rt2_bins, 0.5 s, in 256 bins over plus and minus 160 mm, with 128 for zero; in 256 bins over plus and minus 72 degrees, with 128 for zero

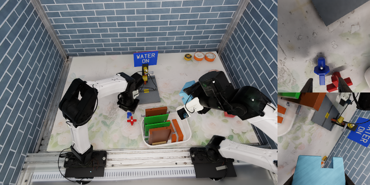R 183 -180 269, 61 29 -74, 56 51 65, 63. L 242 90 52, -8 -3 -100, -43 -90 6, 41. Camera -179 35 836, 57 0 -82, -3 -100 -2

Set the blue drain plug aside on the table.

0 77 136 110 98 115 187 196 129 128 128 128 128 128 147
